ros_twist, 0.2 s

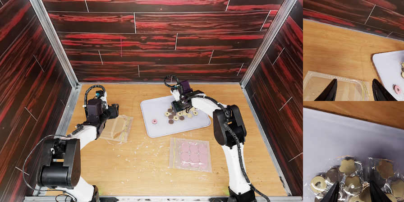R 518 -100 37, 42 20 -88, 43 -90 0, 46. L 444 259 139, 85 -21 -49, -6 -95 30, 53. Camera -126 52 899, 63 0 -78, 0 -100 0

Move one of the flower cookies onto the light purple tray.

right_twist: {linear: {x: -0.002, y: 0.000, z: -0.017}, angular: {x: 0.00, y: 0.01, z: 0.00}}
right_gripper: {position: 0.047}
left_twist: {linear: {x: 0.000, y: 0.000, z: 0.000}, angular: {x: 0.00, y: 0.00, z: 0.00}}
left_gripper: {position: 0.054}
